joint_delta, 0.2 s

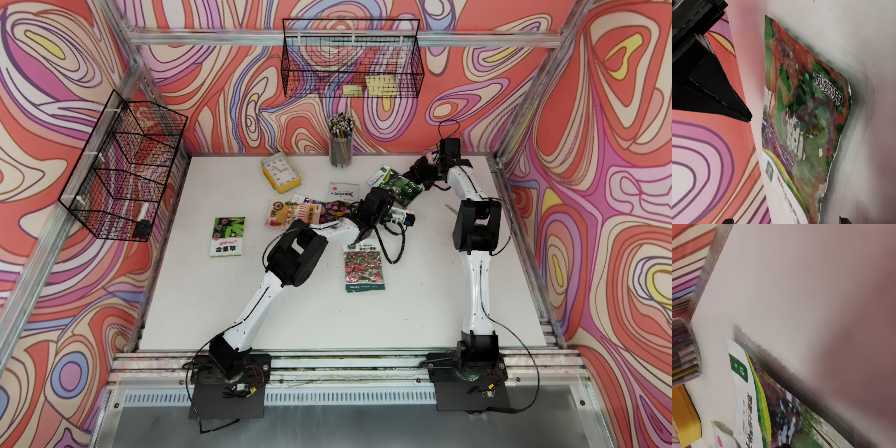R joints -1 155 135 -35 -40 48, 627 -214 32, 46 63 -63, -38 -50 -78, 0. L joints -44 147 107 16 -12 86, 520 -143 45, 79 -47 -41, -35 21 -91, 44. Camera -192 39 985, 54 -1 -84, -1 -100 0

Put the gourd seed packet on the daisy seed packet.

R503521503515497499500 L504525516508505500501
